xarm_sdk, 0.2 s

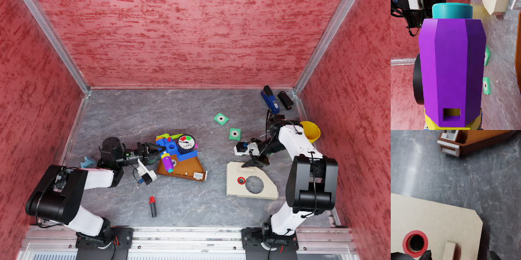R 275 -222 109, -8 63 -77, 99 12 0, 41. L 292 97 150, 27 -96 -11, -2 11 -99, 36. Camera -83 -38 924, 52 1 -85, 1 -100 -1
right.set_servo_cartesian([274.6, -221.7, 109.3, 179.8, -39.7, 97.2])
right.set_gripper_position(362)
left.set_servo_cartesian([292.4, 97.2, 150.0, -96.5, 0.5, -164.3])
left.set_gripper_position(320)

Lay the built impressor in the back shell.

right.set_servo_cartesian([272.0, -192.8, 138.7, 181.2, -34.0, 101.2])
right.set_gripper_position(520)
left.set_servo_cartesian([274.2, 65.7, 140.3, -96.5, -0.7, -173.9])
left.set_gripper_position(0)
